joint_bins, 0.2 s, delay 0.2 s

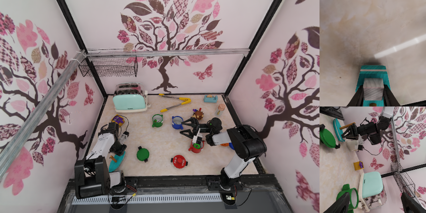R joints 14 100 29 81 -76 -63, 267 -75 190, 1 100 5, 27 -5 96, 76. L joints 7 74 41 -58 0 32, 179 328 50, 0 0 -100, -42 -91 0, 26. Camera -139 68 879, 65 0 -76, -2 -100 -1

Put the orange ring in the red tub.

128 128 128 128 128 128 207 127 127 128 128 127 127 118
